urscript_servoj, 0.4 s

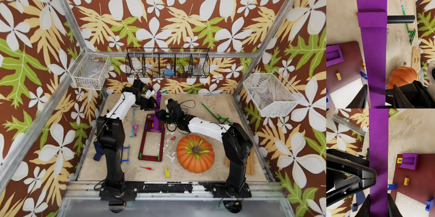R joints 45 111 80 1 -5 55, 392 101 177, 54 66 -52, 13 -68 -73, 22. L joints -11 116 107 -59 39 -9, 434 110 197, 14 -67 -72, -23 -73 64, 37. Camera -118 66 881, 63 0 -78, 0 -100 0
servoj([0.7777, 1.9369, 1.3880, 0.0154, -0.0899, 0.9514]) # right
rq_move(195) # right
servoj([-0.1941, 2.0256, 1.8637, -1.0238, 0.6887, -0.1568]) # left
rq_move(153) # left

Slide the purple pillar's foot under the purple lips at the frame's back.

servoj([0.7777, 1.9369, 1.3880, 0.0154, -0.0899, 0.9501]) # right
rq_move(255) # right
servoj([-0.1944, 2.0437, 1.8733, -1.0270, 0.6862, -0.1636]) # left
rq_move(150) # left
